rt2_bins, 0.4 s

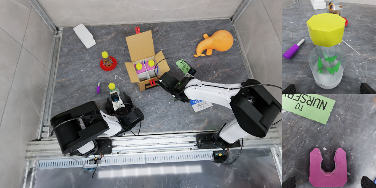R 275 -167 38, 45 -35 -82, -62 -79 0, 88. L 241 181 34, 90 29 -34, 31 -95 1, 82. Camera -21 53 804, 34 0 -94, -5 -100 -2

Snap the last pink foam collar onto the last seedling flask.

0 128 124 116 128 128 126 18 141 131 127 127 127 125 32
